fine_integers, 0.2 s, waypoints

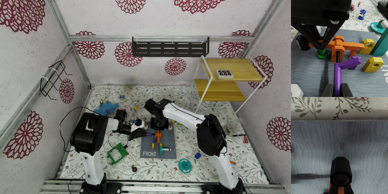R 318 10 58, 1 1 -100, -4 -100 -1, 10. L 288 95 54, -6 -93 -37, -99 3 10, 10. Camera -74 76 833, 65 2 -76, 2 -100 -1
31779,950,5810,-31292,578,-178,977,28830,9547,5363,14937,-14335,8992,1016

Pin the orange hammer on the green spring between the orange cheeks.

31778,950,5810,-31287,577,-186,0,29110,8580,5464,14926,-14441,9183,0
